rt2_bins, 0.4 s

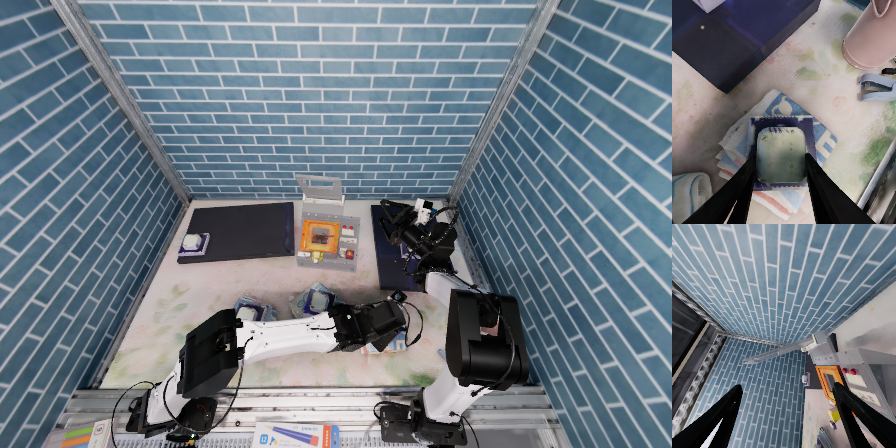R 472 -218 257, 73 67 8, 19 -10 -98, 93. L 219 -223 69, 38 -46 -80, -74 -67 3, 51. Camera -30 -91 800, 64 1 -77, 3 -100 1

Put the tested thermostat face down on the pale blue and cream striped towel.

0 128 128 128 128 128 128 0 127 123 134 123 125 126 228
